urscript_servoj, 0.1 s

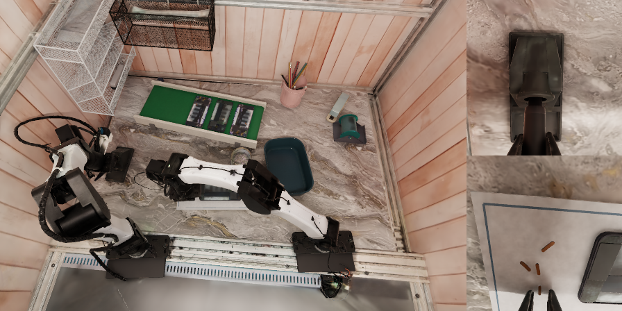R joints 70 144 126 -73 1 67, 166 146 20, -1 -2 -100, 4 -100 2, 13. L joints 30 86 52 -41 13 37, 277 428 74, 32 -6 -95, -14 -99 1, 19. Camera -151 0 942, 46 -2 -89, -3 -100 0
servoj([1.2245, 2.5117, 2.1979, -1.2714, 0.0110, 1.1748]) # right
rq_move(219) # right
servoj([0.5317, 1.4949, 0.9082, -0.7115, 0.2207, 0.6467]) # left
rq_move(204) # left

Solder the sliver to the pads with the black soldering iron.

servoj([1.2250, 2.5167, 2.2107, -1.2796, 0.0110, 1.1749]) # right
rq_move(222) # right
rq_move(255) # left
